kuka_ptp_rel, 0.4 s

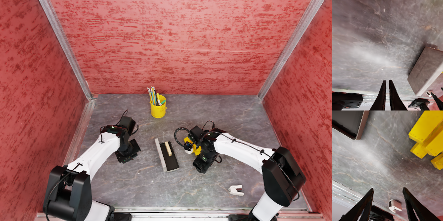R joints 40 100 69 -61 -1 -11, 230 -115 69, -2 -2 -100, 78 -63 -1, 57. L joints -14 84 59 -57 8 -46, 255 215 98, 8 -15 -99, 51 -85 17, 5. Camera -103 68 888, 63 -1 -78, 1 -100 1

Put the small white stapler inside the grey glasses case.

R: PTP_REL {A1 -3.79, A2 -10.47, A3 -10.98, A4 0.72, A5 -0.05, A6 -13.92}
R: GRIP(57.4)
L: GRIP(3.5)
